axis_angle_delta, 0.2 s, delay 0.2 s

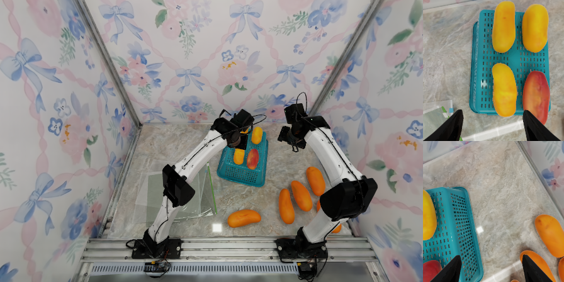R 406 -299 246, 45 -26 -86, -46 -89 3, 67. L 398 -35 243, 50 -19 -84, -25 -97 7, 69. Camera -113 73 882, 63 0 -78, 0 -100 0

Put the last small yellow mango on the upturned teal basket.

right rotation: -0.69 -0.19 -0.70 0.1; gripper: 6.8
left position: -1.9 7.3 0.2; rotation: 0.50 0.51 0.70 8.3; gripper: 7.0
